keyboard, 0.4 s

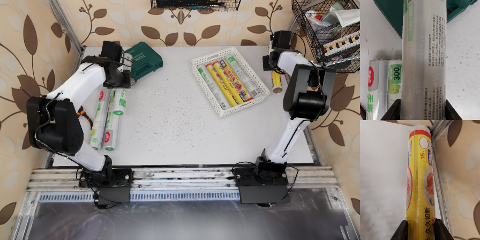R 440 714 692, 37 74 57, 92 -36 -13, 33. L -240 683 555, 0 89 46, 100 0 1, 47. Camera 839, 0 88 48, 100 0 0

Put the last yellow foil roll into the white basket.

R> a95 f5 s13 q20 j14 x5 L> f1 x12
